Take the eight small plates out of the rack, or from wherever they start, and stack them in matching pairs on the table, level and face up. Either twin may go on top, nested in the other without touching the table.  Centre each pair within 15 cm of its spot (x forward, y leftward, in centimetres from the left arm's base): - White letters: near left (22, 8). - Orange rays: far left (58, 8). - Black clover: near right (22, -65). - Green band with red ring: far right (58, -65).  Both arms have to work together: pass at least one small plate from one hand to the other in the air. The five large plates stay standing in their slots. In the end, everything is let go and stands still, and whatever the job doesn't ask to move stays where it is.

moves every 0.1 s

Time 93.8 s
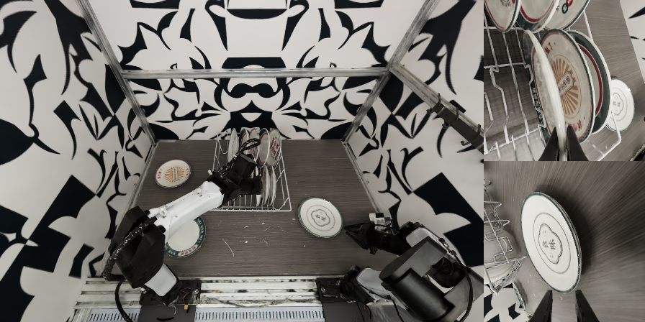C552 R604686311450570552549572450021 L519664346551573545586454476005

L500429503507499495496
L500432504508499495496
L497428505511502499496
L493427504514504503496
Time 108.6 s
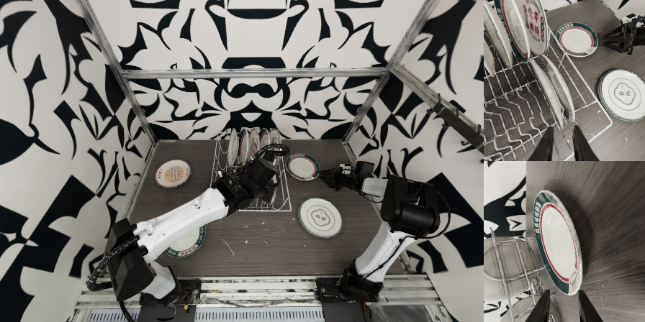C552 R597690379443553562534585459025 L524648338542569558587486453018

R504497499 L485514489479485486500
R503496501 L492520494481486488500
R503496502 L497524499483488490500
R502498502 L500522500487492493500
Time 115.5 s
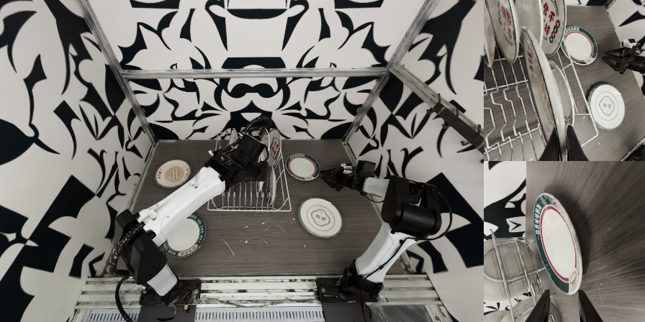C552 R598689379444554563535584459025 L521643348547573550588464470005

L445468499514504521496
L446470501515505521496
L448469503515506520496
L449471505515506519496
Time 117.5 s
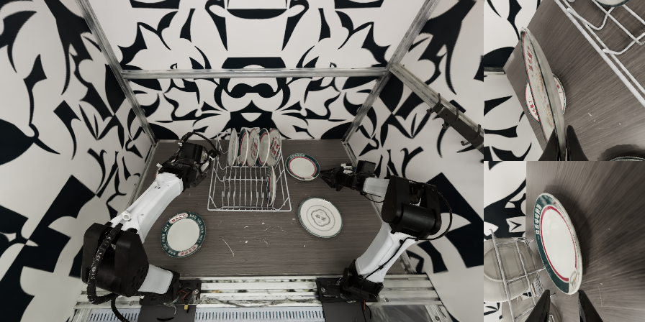C552 R598689379444554563535584459025 L448663362483577561566555449005

L465497521514504516496
L465499521513504516496
L465502521513504516496
L465505520512504517496
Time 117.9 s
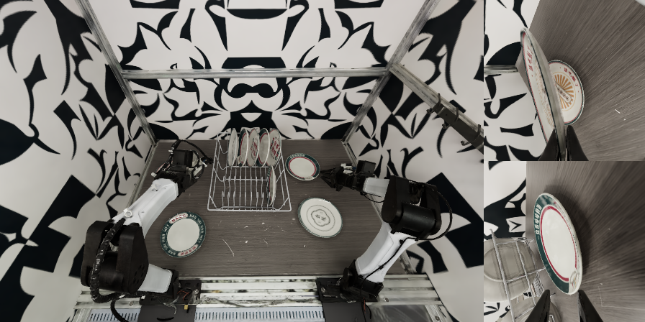C552 R598689379444554563535584459025 L437670364474572565555566449005

L466509519512504517496
L468511519511504517496
L469509519512504517496
L479498518512503513496
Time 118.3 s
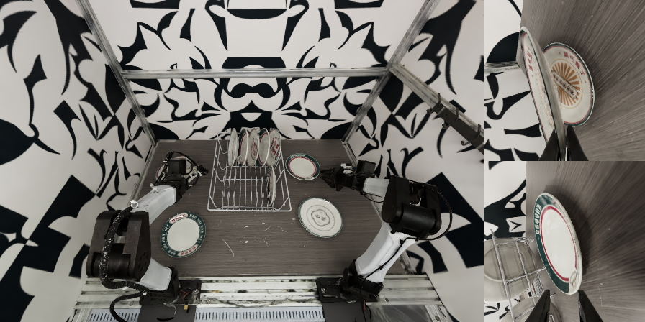C552 R598689379444554563535584459025 L426681365466568566541573446005

L483495517513503511496
L486493517513502510496
L486496516513502509496
L487497513511501507496
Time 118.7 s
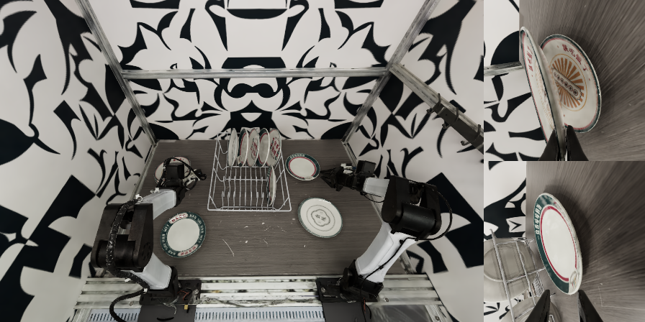C552 R598689379444554563535584459025 L422686367463563568532578446005

L491495511510500506496
L493490512511500504496
L495489511511500503496
L495490509510500503496
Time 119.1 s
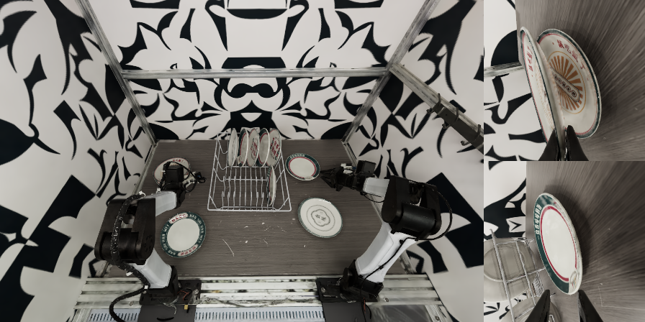C552 R598689379444554563535584459025 L421689368462561570529580447005

L495492508509500503496
L496493508509500502496
L496493508509499502496
L497490508509499501496
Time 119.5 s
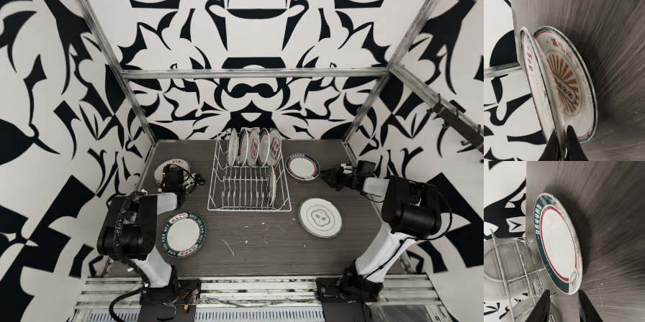C552 R598689379444554563535584459025 L419692368461559570526580447005

L498487508509499501496
L498484507509499500496
L498484507509499500496
L498485506508499500496
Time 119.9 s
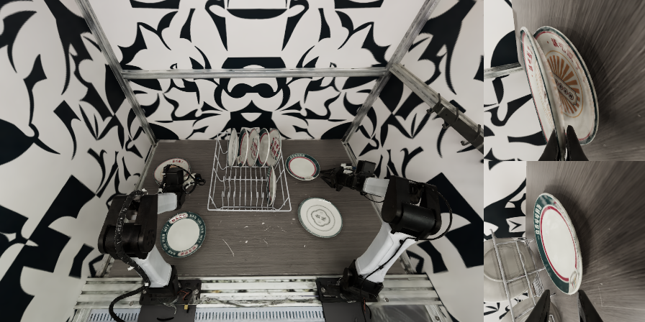C552 R598689379444554563535584459025 L419692369461558571526581447005

L498486506508499500496
L499486505508499500496
L499487505507499500496
L499489504505499500496
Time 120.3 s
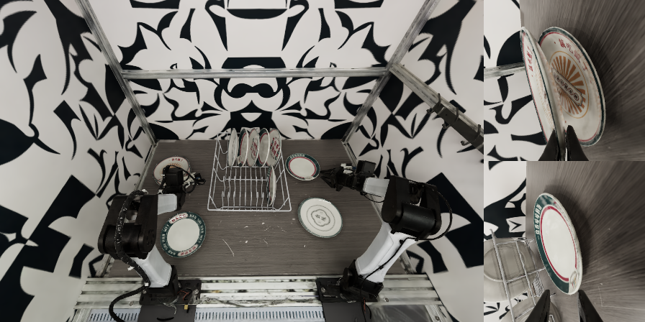C552 R598689379444554563535584459025 L419690370460555573525583451005

L499491503503499500496
L500493501
L500494501
L500495501
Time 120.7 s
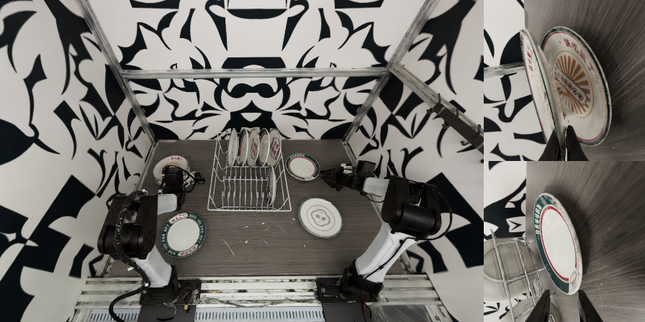C552 R598689379444554563535584459025 L419689370460554574525584452005

L500496501
hold
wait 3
L501507502499499501496
L502515503498498502496
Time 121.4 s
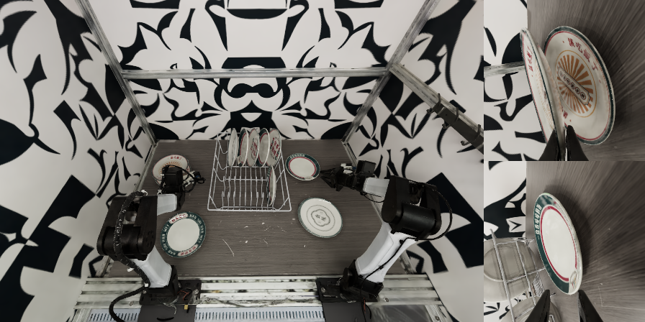C552 R598689379444554563535584459025 L419688370460553574526585453005

L502519504498497503496
L501524505498498503496
L502524504
L501520504
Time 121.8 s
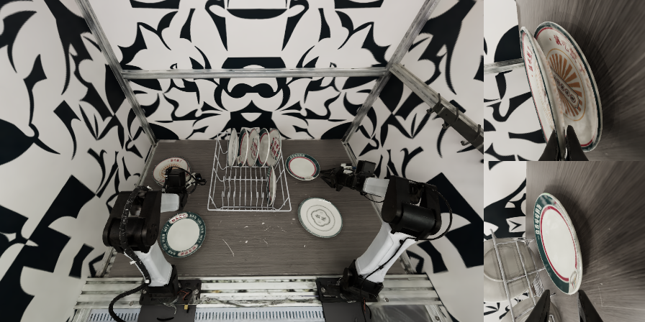C552 R598689379444554563535584459025 L418693370456554572525584452005

L501513504
L502511503
L502511501499500501514
L502511500498500500511
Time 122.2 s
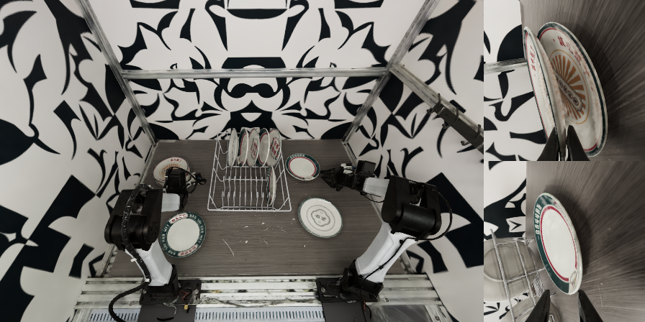C552 R598689379444554563535584459025 L418693371455552573525586455011

L502513500497500500508
L503515499496501500500
L503515499496501500500
L502512498497501500500
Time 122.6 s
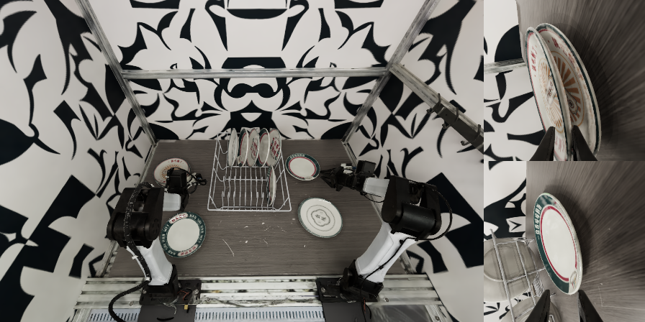C552 R598689379444554563535584459025 L418695371455553572525585454015

L502506498492501497500
L502502498487501494500
L502501497483500491500
L503501493480501489500
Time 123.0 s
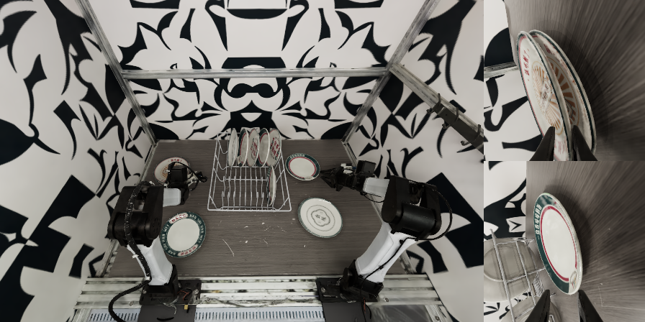C552 R598689379444554563535584459025 L419696373457559568527581448015

L505502484484501491500
L505502476488500494500
L507501471492500496506
L508499472494500497506
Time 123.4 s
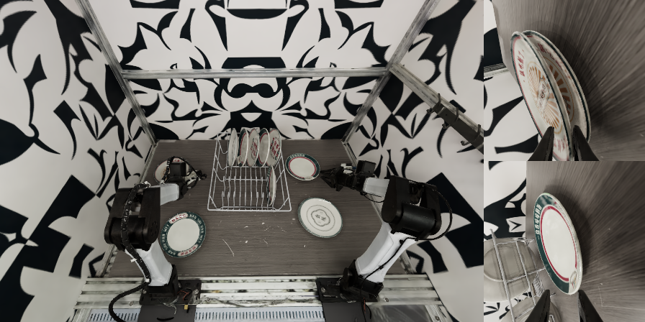C552 R598689379444554563535584459025 L420695371461568562532574440019

L508489471495500498500
L509479473495501498500
L514469476494498495500
L517465478492496492500
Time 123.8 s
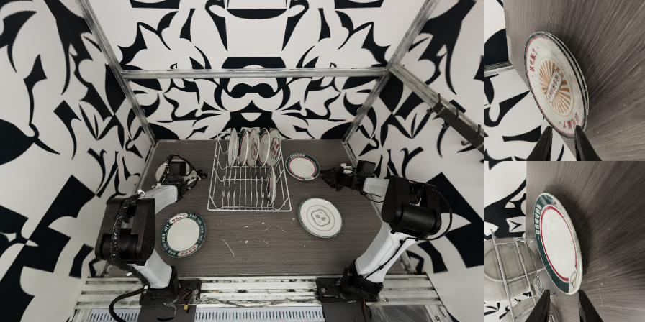C552 R598689379444554563535584459025 L423686368463568563534573441021

L526469482490494488500
L532477480488493485500
L536490473486492483500
L538496469485492482500
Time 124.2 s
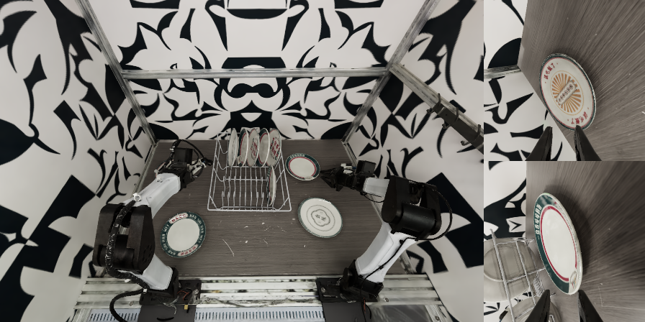C552 R598689379444554563535584459025 L434674369468573561546568443021

L539497468486492482500
L540495470487492482500
L540494470488492482500
L540495469488492483500
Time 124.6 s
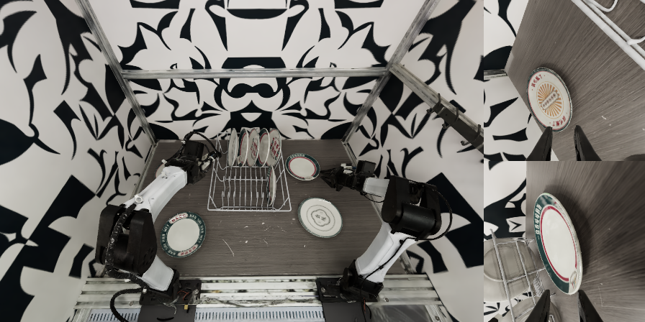C552 R598689379444554563535584459025 L448668367478579557560557444021

L539497468488492483500
L539498468488492483500
L538498468488491483500
L538498468489491484500
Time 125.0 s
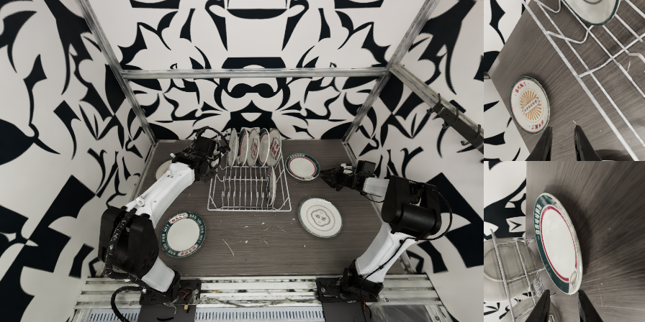C552 R598689379444554563535584459025 L462663363489583554572544447021

L538498468489492484500
L538499468489492485500
L537499468489492485500
L537498468489492485500
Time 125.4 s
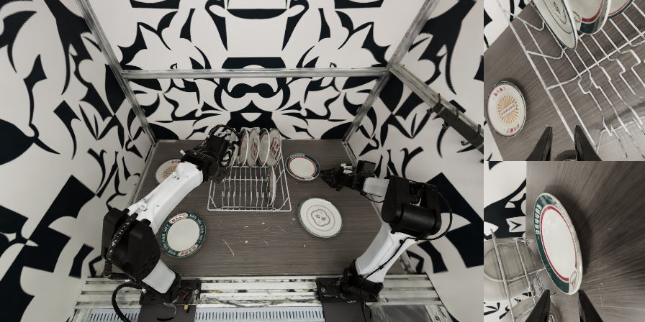C552 R598689379444554563535584459025 L476659359500585553581531451021

L536499468489492485500
L535499468489492485500
L535500469490492485500
L535499469490493485500
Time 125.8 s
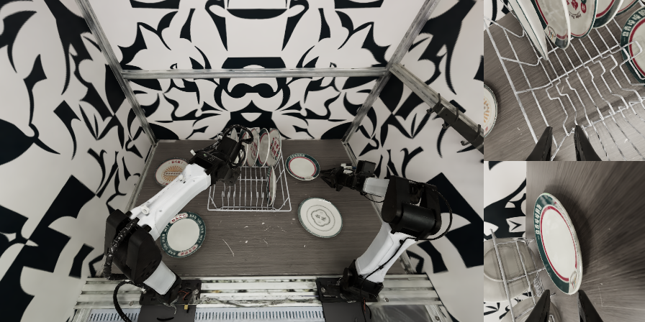C552 R598689379444554563535584459025 L490656353511585551588515455021

L535498469491493485500
L535496470492493485500
L535495471492492485500
L535493473494492484500
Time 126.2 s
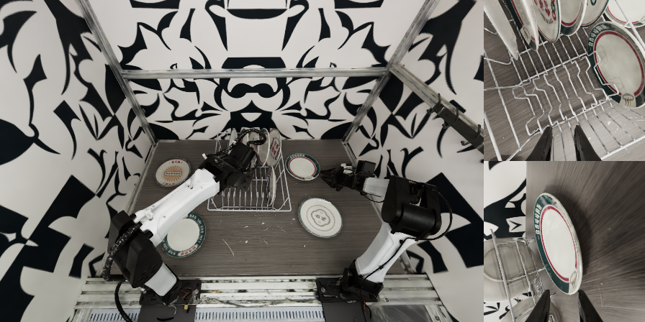C552 R598689379444554563535584459025 L503655346522585549592500460021

L536492475495492483500
L536492475495492482500
L536494476495491481500
L534497477495491481500
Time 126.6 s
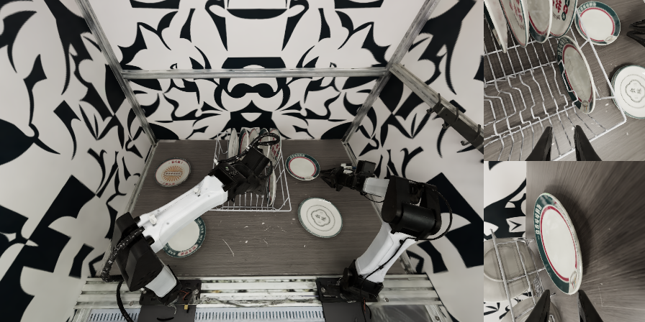C552 R598689379444554563535584459025 L518651341535579550592481466021

L521501482495493487500
L516508488495494489500
L513511493496495490500
L514516494496496492500
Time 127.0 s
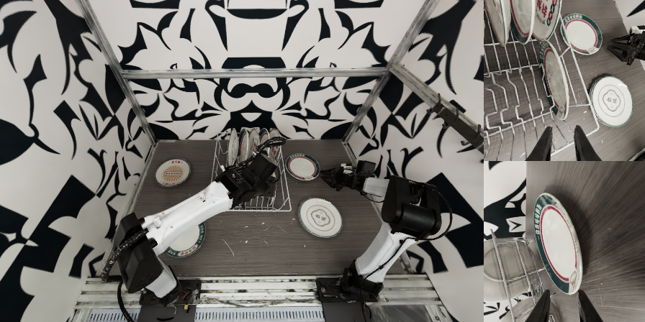C552 R598689379444554563535584459025 L526651339542574552591468472021

L509516493496498495500
L507517496497499498500
L502523498496500501500
L500527499495501504500
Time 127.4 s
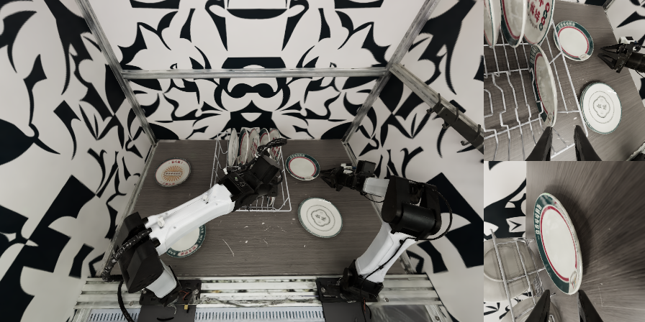C552 R598689379444554563535584459025 L530650340546570554589461474021

L499529498495501505500
L498528498495501505500
L497526498495501505500
L497526498495502505500
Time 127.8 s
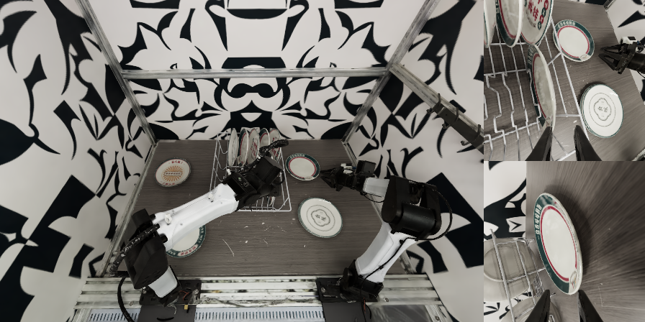C552 R598689379444554563535584459025 L532653341546570554588461474021

L496525497495502505500
L495523495495502505500
L494520493495502505500
L493520493495502505500
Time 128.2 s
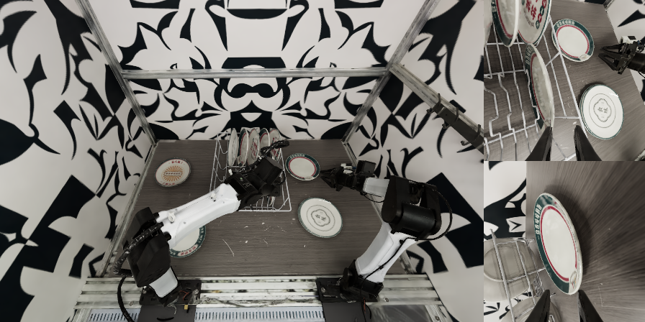C552 R598689379444554563535584459025 L533655342547570554588461474021

L493520492495502506500
L493518493496501505500
L494514495497501505500
L495509496498501504500
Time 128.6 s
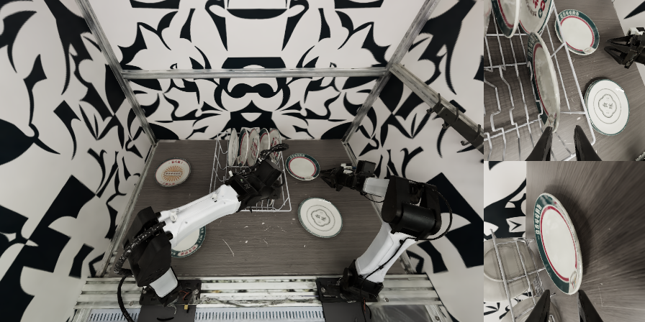C552 R598689379444554563535584459025 L531659340545573551589463475021

L497504498
L498501499
hold
hold
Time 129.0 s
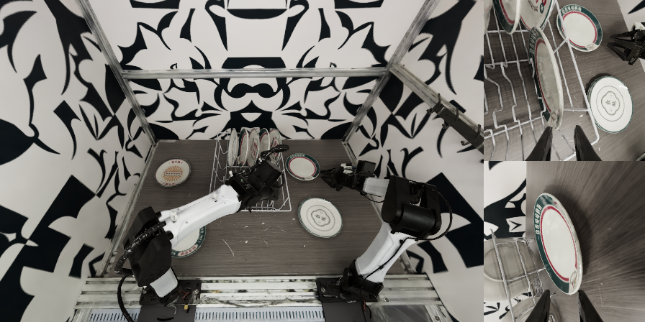C552 R598689379444554563535584459025 L531660340544575550590464474021

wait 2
L502503507
L505506513500499501500
L508510517
L511508517
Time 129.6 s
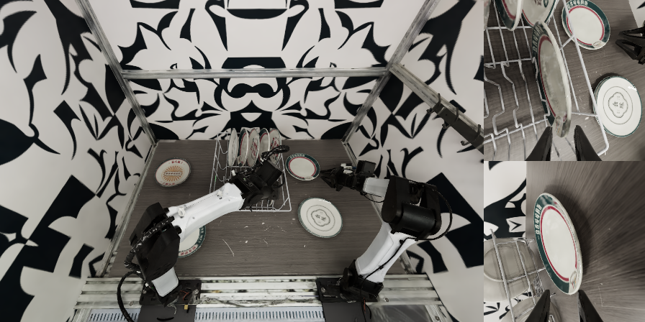C552 R598689379444554563535584459025 L531665342541577549591467476021

L510499512
L511493511504500497500
L511491512504500496500
L511493513504500496500
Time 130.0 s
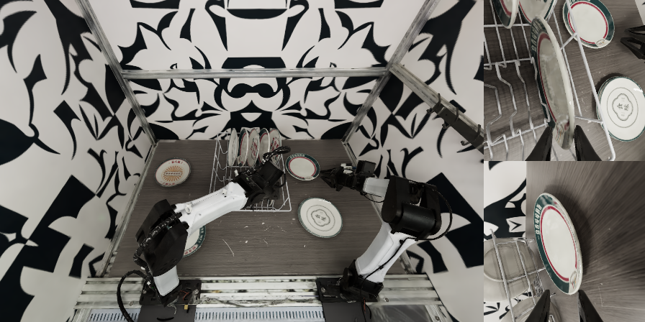C552 R598689379444554563535584459025 L532668344540578548591468475021

L510494512503500496500
L510494511503500496500
L511493511503500496500
L511493511503500496500
